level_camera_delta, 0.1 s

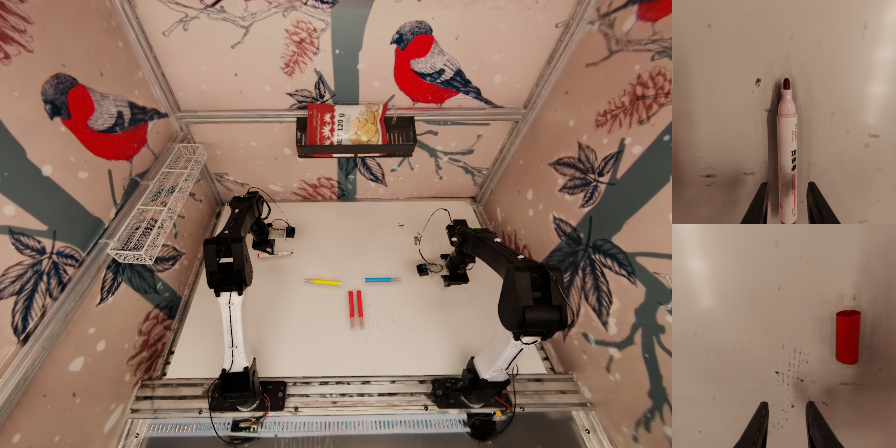R 370 831 442, 0 100 1, -1 -1 100, 27. L -246 839 578, 17 98 0, 9 -2 -100, 27. Camera 881, 0 77 64, 100 0 0

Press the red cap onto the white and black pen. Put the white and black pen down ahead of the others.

R486496522499491500501 L500500500500500500501
